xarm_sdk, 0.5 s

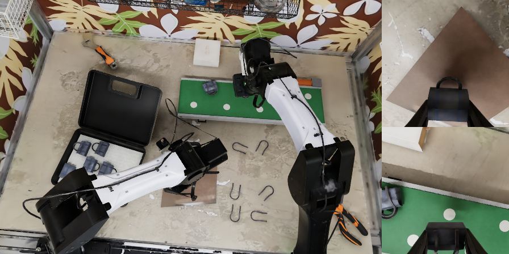R 521 -145 102, 42 7 -90, 23 -97 3, 44. L 229 22 47, 7 7 -99, 66 -75 0, 45. Camera 62 -3 875, 37 2 -93, 8 -100 1
right.set_servo_cartesian([521.4, -145.2, 102.2, 177.8, -25.1, 14.4])
right.set_gripper_position(395)
left.set_servo_cartesian([229.1, 22.2, 46.6, -179.7, -5.7, 41.5])
left.set_gripper_position(398)

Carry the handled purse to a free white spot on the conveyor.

right.set_servo_cartesian([538.7, -152.6, 75.4, 179.7, -22.5, 15.5])
right.set_gripper_position(304)
left.set_servo_cartesian([231.9, 17.3, 29.1, -179.0, -5.8, 40.3])
left.set_gripper_position(304)
